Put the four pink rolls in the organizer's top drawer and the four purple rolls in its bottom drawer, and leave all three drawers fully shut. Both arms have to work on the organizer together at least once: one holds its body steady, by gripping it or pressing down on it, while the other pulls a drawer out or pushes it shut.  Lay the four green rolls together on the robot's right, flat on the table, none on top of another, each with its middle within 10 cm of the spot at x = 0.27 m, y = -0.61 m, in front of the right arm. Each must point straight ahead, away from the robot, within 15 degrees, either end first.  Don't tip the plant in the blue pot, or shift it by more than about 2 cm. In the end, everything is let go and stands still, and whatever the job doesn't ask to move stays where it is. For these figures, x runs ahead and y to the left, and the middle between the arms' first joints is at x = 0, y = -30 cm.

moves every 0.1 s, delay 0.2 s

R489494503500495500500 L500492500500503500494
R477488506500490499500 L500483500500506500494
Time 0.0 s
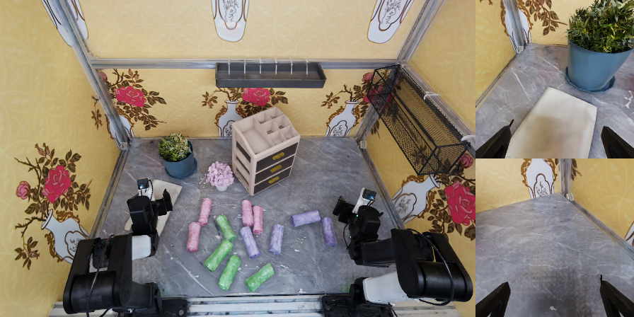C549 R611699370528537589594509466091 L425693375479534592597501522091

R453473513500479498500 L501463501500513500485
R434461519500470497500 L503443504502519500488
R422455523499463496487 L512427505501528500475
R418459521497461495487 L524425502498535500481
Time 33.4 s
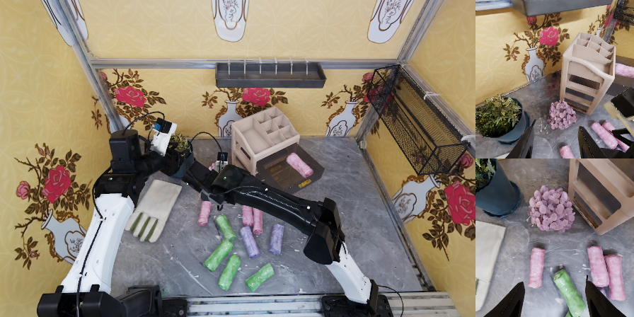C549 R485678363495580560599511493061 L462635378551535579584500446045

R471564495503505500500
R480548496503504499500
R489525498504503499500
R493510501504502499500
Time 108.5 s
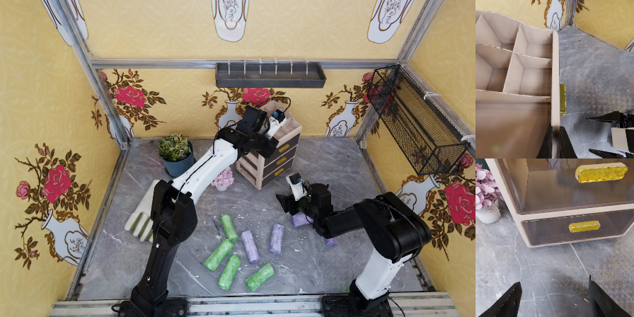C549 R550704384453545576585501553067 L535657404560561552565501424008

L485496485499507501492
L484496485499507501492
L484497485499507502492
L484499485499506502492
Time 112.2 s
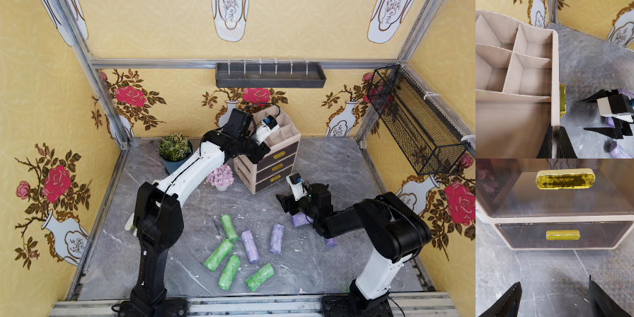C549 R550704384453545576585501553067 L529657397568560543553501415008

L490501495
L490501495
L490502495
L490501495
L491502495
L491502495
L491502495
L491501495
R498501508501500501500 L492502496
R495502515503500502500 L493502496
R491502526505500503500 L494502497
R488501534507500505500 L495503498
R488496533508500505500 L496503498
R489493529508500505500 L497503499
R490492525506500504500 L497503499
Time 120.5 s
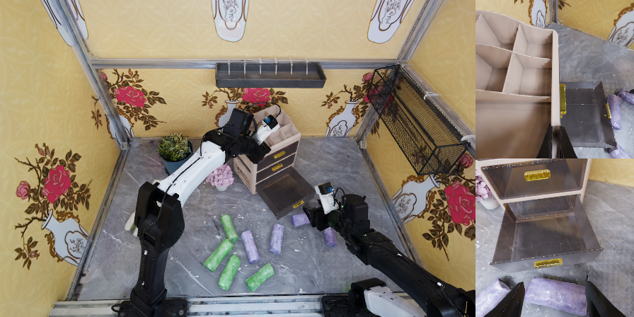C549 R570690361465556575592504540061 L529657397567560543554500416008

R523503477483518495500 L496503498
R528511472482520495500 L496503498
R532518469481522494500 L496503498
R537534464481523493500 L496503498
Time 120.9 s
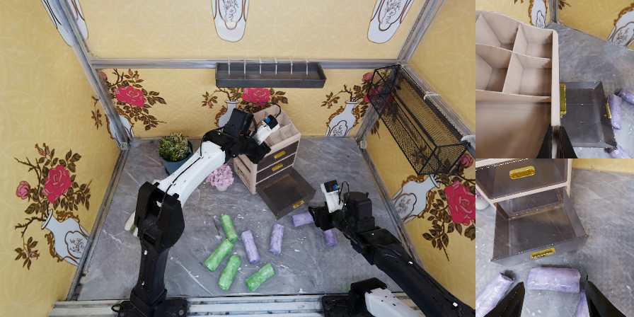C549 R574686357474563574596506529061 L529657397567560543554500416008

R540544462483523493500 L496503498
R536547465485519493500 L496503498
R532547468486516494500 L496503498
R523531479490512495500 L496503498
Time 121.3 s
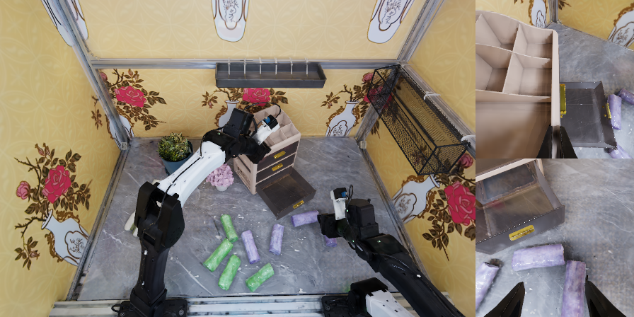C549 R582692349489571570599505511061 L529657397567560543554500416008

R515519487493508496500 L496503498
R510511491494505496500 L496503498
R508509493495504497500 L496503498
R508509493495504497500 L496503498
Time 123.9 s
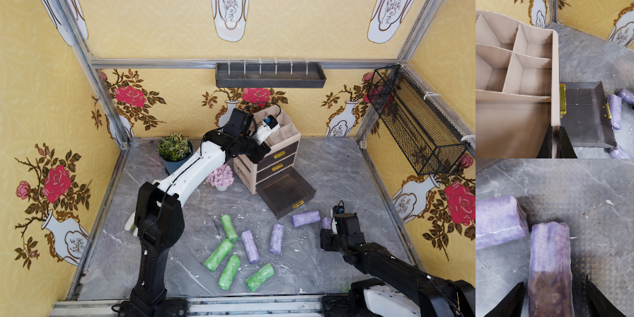C549 R589718345504582558600498495061 L529657397567560543554500416008

R497494510505499501500 L496503498
R497494509505498501500 L496503498
R497496507504498501500 L496503498
R497497506503498501500 L496503498
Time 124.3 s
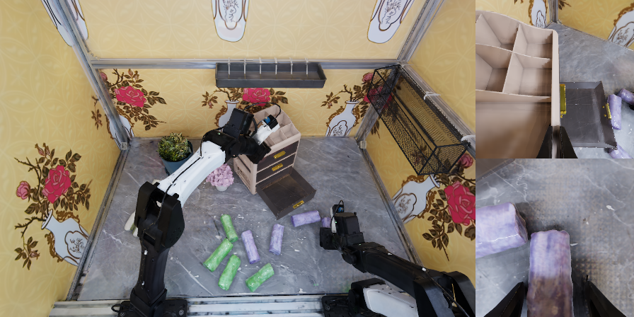C549 R589717347504580560600499494061 L529657397567560543554500416008

R497497505502498501500 L496503498
R497497505502498501460 L496503498
R497498504502498501460 L496503498
R498498503501499500460 L496503498
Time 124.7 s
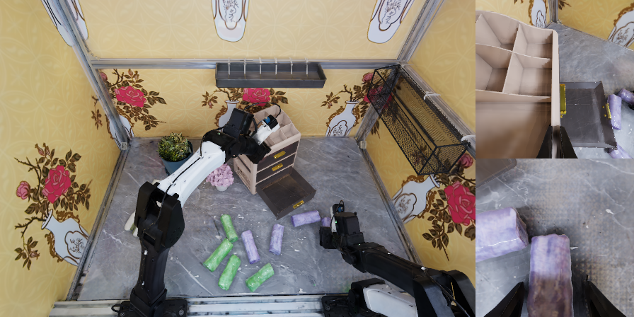C549 R589717348504579561600499494051 L529657397567560543554500416008

R499499502501499500472 L496503498
R499499501500500500473 L496503498
R499499501500500500473 L496503498
L496503498
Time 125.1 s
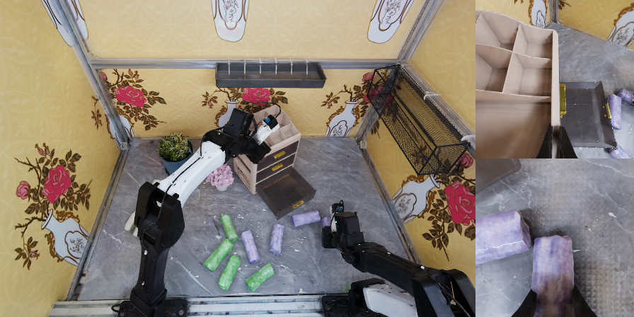C549 R589717349503579562600500495028 L529657397567560543554500416008

L496503498
L496503498
L496503498
L496503498
L496503498
L496503498
L496503498
L496503498
L496503498
L496503498
L496503498
L496503498
L496503498
R501496497 L496503498
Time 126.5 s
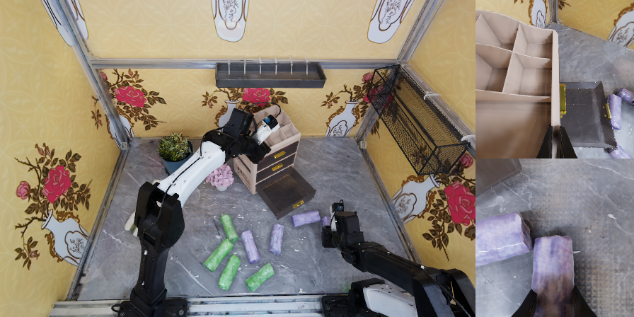C549 R589717349503578562600500495028 L529657397567560543554500416008

R500491494 L496503498
R500481490 L496503498
R500475487 L496503498
R499468481 L496503498
R499466476496500499490 L496503498
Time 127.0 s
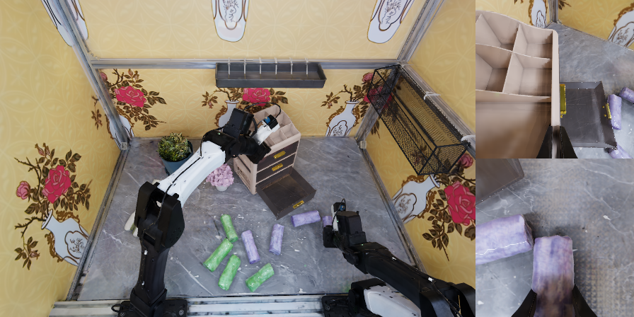C549 R588712348502577563600501495028 L529657397567560543554500416008

R493458492495495495490 L496503498
R488452509495490491490 L496503498
R482452527495486487490 L496503498
R480455536497483485490 L496503498
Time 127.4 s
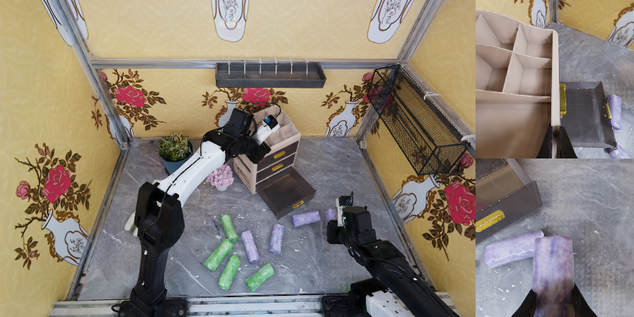C549 R585693348499574567600502500028 L529657397567560543554500416008

R478464541500480484490 L496503498
R477470545501478484490 L496503498
R474483548503476484490 L496503498
R471495550504474484490 L496503498
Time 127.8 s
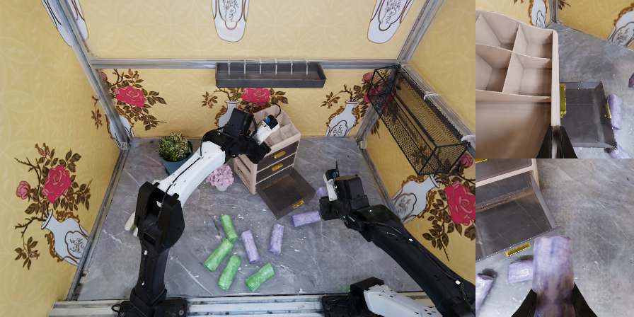C549 R579681361498577564598491515028 L529657397567560543554500416008

R470511550505476486490 L496503498
R469518552506478488490 L496503498
R469520551508481491490 L496503498
R470519549509483493490 L496503498
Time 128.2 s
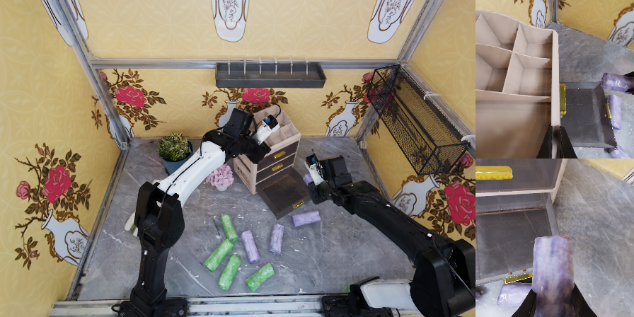C549 R571684378496579562589475537028 L529657397567560543554500416008

R475510539510487496490 L496503498
R480503531510489498490 L496503498
R486494520509492500490 L496503498
R489491514507495501490 L496503498
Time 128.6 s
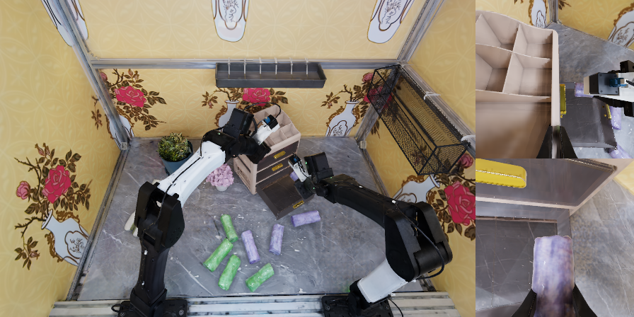C549 R566692388494578562583469547028 L529657397567560543554500416008

R492491509505496501490 L496503498
R493494507504497501490 L496503498
R494496505503497500490 L496503498
R494497504503497500490 L496503498
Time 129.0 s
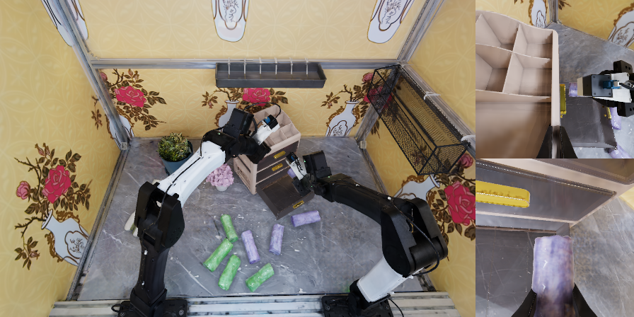C549 R564692391492575565581467548028 L529657397567560543554500416008

R495498503502498500490 L496503498
R496499503 L496503498
R497500501 L496503498
R499499501 L496503498
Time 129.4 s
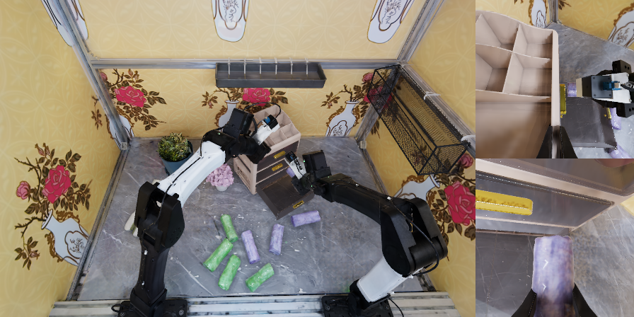C549 R563691392491574567580466549028 L529657397567560543554500416008

L496503498
L496503498
L496503498
L496503498
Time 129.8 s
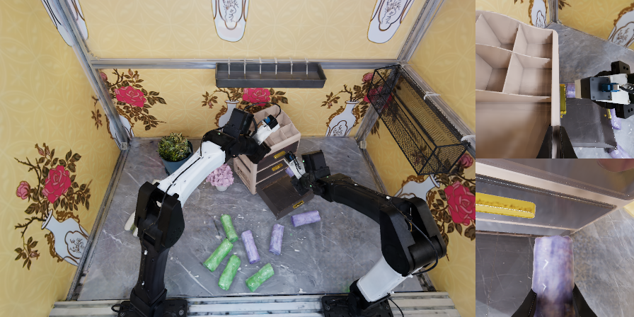C549 R562691392490574567580466549028 L529657397567560543554500416008

L496503498
R499513501498500503490 L496503498
R497526503497500505490 L496503498
R496539505495500508490 L496503498
R497547503494501509490 L496503498
R503541502494501508490 L496503498
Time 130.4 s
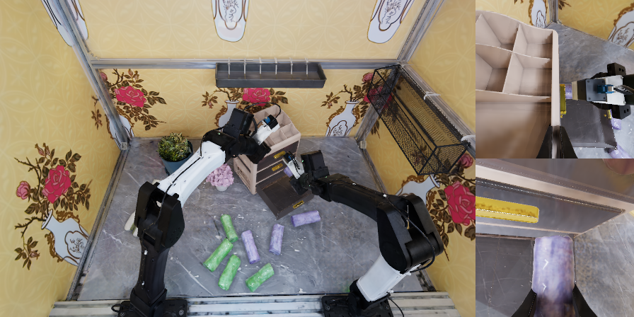C549 R561693394488574566580468551028 L529657397567560543554500416008

R507531502496502506490 L496503498
R507517502498502505490 L496503498
R505510500499501504490 L496503498
R504509496 L496503498
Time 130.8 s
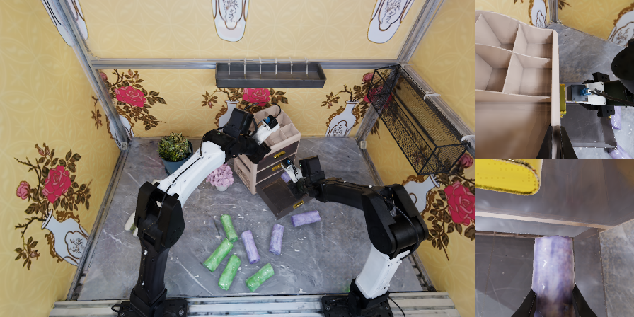C549 R560704396483576563582475552028 L529657397567560543554500416008

R505511495 L496503498
R506512493497502501516 L496503498
R506513493497502500516 L496503498
R506511493497502500514 L496503498
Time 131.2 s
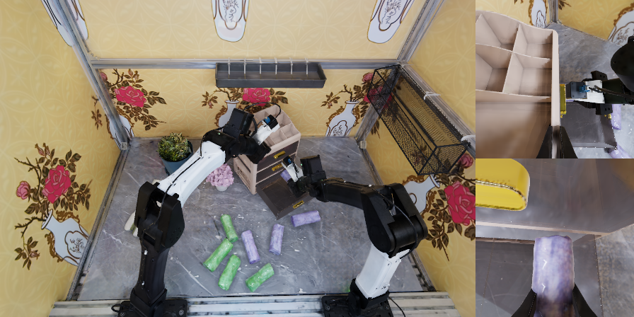C549 R560704397481575564582476552028 L529657397567560543554500416008

R504508495 L496503498
R503505497 L496503498
R501503499 L496503498
R503488494 L496503498
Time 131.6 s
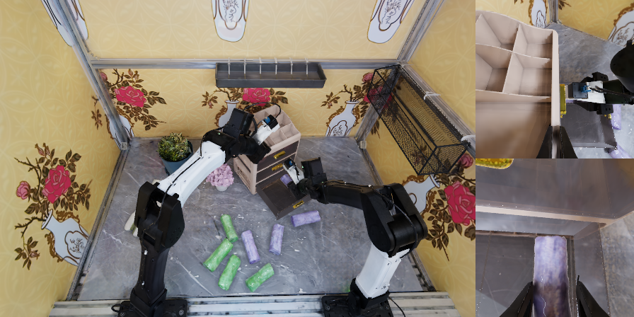C549 R561706395481576563583478552042 L529657397567560543554500416008

R505474489 L496503498
R499454474498501500519 L496503498
R492434463498502501519 L496503498
R476434447496504503510 L496503498
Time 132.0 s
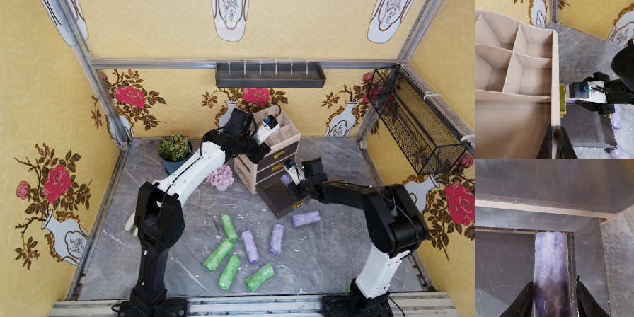C549 R562703393482577561583479551051 L529657397567560543554500416008

R461445435492506503500 L496503498
R453466426489510503500 L496503498
R456480422488514503500 L496503498
R462496423490518503500 L496503498
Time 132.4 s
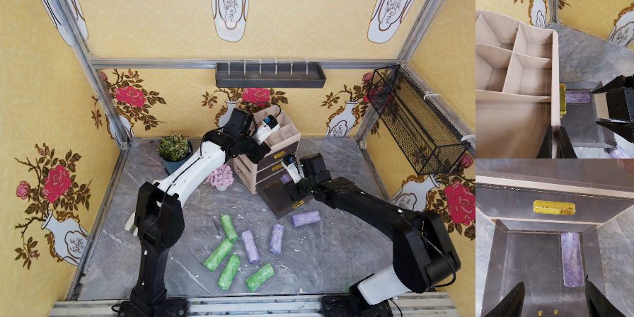C549 R552686379478577560584484551060 L529657397567560543554500416008

R466503427492521503500 L496503498
R469516433497522504500 L496503498
R471527437501522505500 L496503498
R476538444503520505500 L496503498
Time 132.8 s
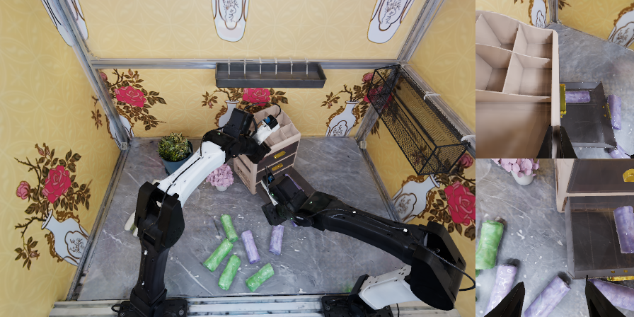C549 R532685353478582553588494547060 L529657397567560543554500416008

R476541453506519506500 L496503498
R481527471507517507500 L496503498
R484513484508514508500 L496503498
R492499498508511507500 L496503498
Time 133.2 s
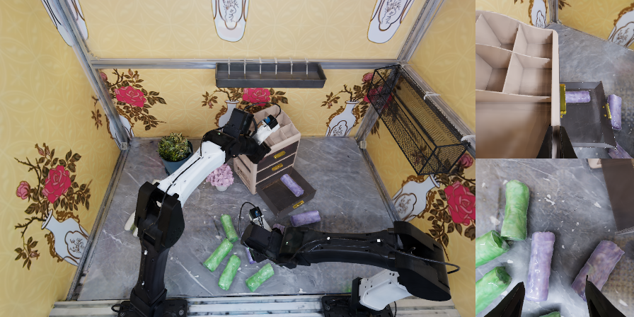C549 R522700331483583552593495537060 L529657397567560543554500416008

R498493504507508504500 L496503498
R502492505506505501500 L496503498
R503494503505503499500 L496503498
R503494503505501499500 L496503498
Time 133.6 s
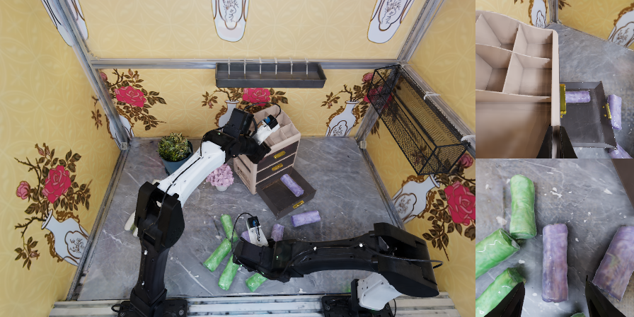C549 R518703328483581556596501528060 L529657397567560543554500416008

R502494502505501498500 L496503498
R502495502504500498500 L496503498
R502496501503500498500 L496503498
R502497501 L496503498
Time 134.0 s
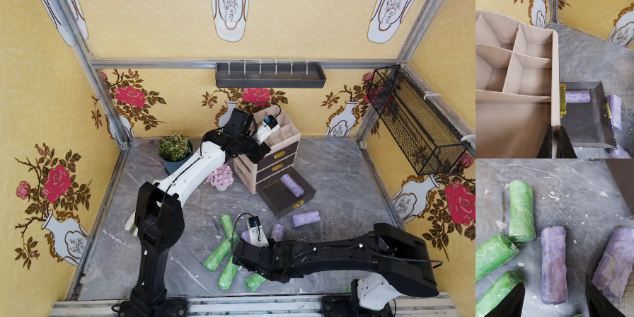C549 R518703328483579559596501526060 L529657397567560543554500416008

R502498500 L496503498
L496503498
L496503498
L496503498
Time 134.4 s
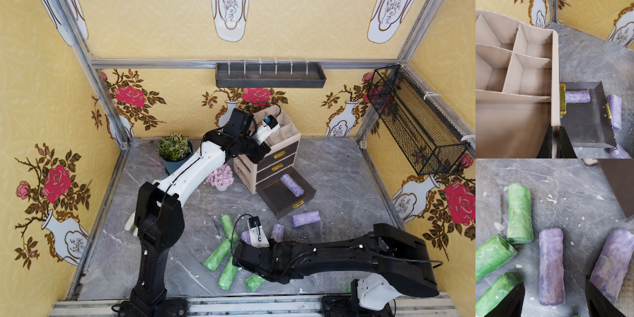C549 R519702329485578560597499526060 L529657397567560543554500416008

R498498500 L496503498
R498498500 L496503498
R498498500 L496503498
R498498500 L496503498
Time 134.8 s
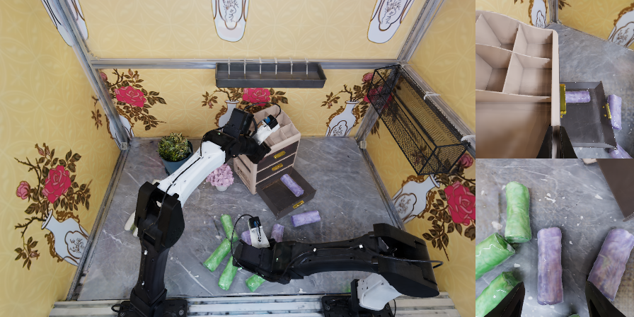C549 R519702329485578560597498526060 L529657397567560543554500416008

R498499500 L496503498
R498499500 L496503498
L496503498
L496503498
R496513505500499501500 L496503498
R493527511500498501500 L496503498
R493536515 L496503498
R497543516 L496503498
R498537514 L496503498
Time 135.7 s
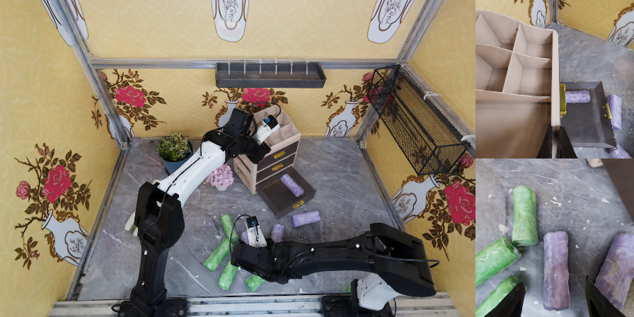C549 R517704330483577561596499527060 L529657397567560543554500416008

R496529511 L496503498
R497520507 L496503498
R500515503 L496503498
R502513501 L496503498
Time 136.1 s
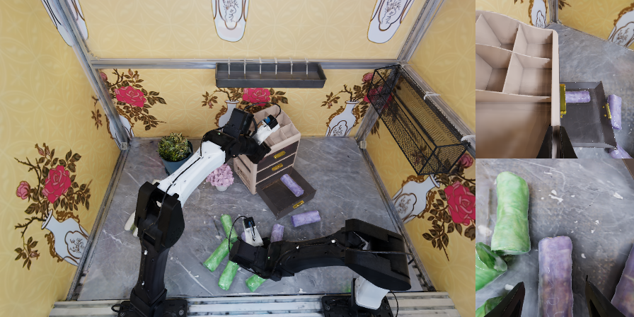C549 R516713334484577561596498528060 L529657397567560543554500416008

R505513500 L496503498
R507514500497500499500 L496503498
R507515500497500498500 L496503498
R508515500497500498460 L496503498
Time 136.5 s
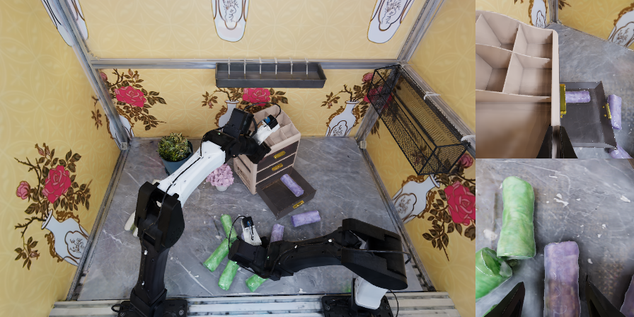C549 R514713335482576562596500529060 L529657397567560543554500416008

R506512499498500498460 L496503498
R503506499498500499460 L496503498
R502504499499500499474 L496503498
R502504499499500499475 L496503498
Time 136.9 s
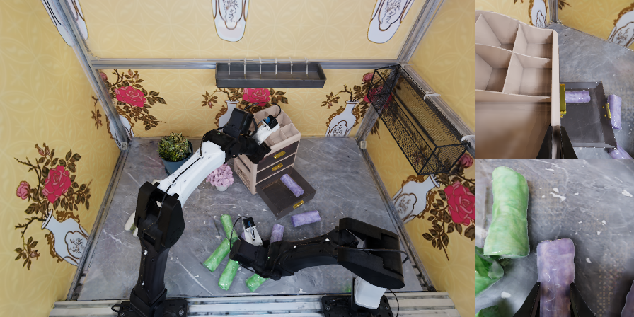C549 R515716336482577561596500528026 L529657397567560543554500416008

R503504498499500499475 L496503498
R503504498 L496503498
R503503498 L496503498
R503503498 L496503498
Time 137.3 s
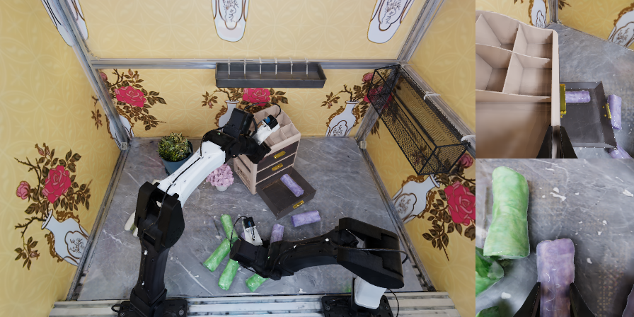C549 R515716336482577561596500528025 L529657397567560543554500416008

R503503498 L496503498
R503503498 L496503498
R503503498 L496503498
R503503499 L496503498
R503503499 L496503498
R503503499 L496503498
R503502499 L496503498
R502502499 L496503498
R502502499 L496503498
R503502499 L496503498
R502502499 L496503498
R502501500 L496503498
L496503498
R503489494 L496503498
R505478488 L496503498
R510457484499499499490 L496503498
R512438483499499500490 L496503498
R516430509498496501490 L496503498
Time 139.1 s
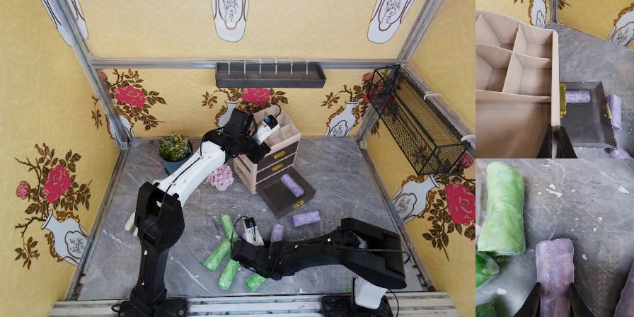C549 R519715333486580558596496528025 L529657397567560543554500416008

R517428536497494502490 L496503498
R522438560500491503490 L496503498
R526448567503487502490 L496503498
R523457566506482503490 L496503498
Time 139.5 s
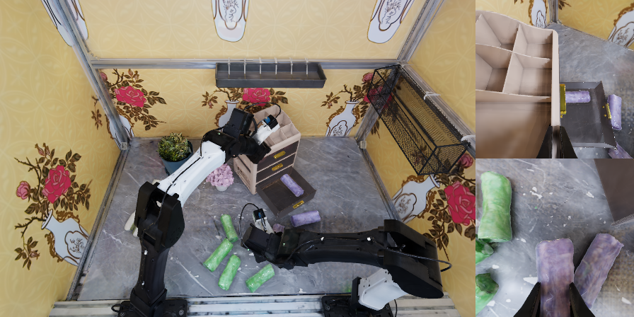C549 R528702336489585552595494529025 L529657397567560543554500416008

R518458569509479505490 L496503498
R515459575513480507490 L496503498
R518459585519482506490 L496503497
R528464593524489502490 L496503496499502502492
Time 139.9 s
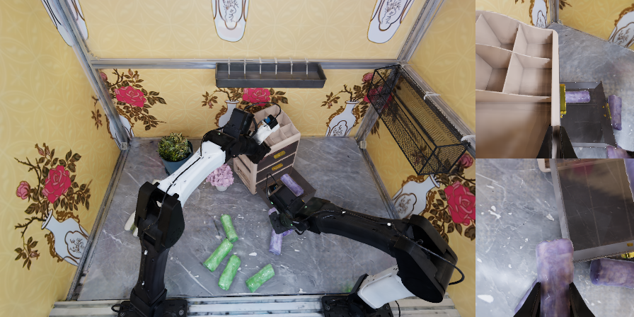C549 R541698355482590539590499543025 L529657397566560545556500417008

R538468599527494499490 L495503493499504502492
R540468590529501496490 L496504488498507503492
R542467584529506493490 L496505483498510504492
R540465573529511491490 L496505479497512505492
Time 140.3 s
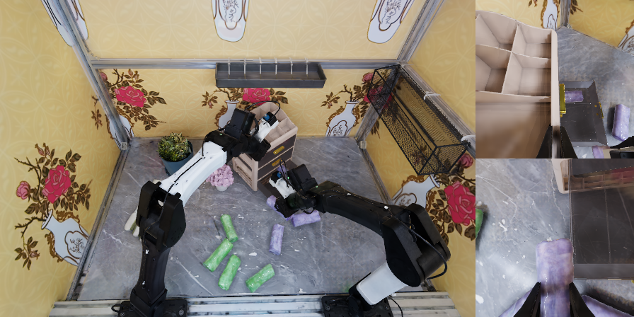C549 R543699366464587533580510559025 L529657401564558551562500422008

R538461569529514491490 L497506477497513505492
R536457567529517491490 L496506476497513506492
R536456567529518492490 L497506476497513506492
R535456567529518492490 L496506476497513506492
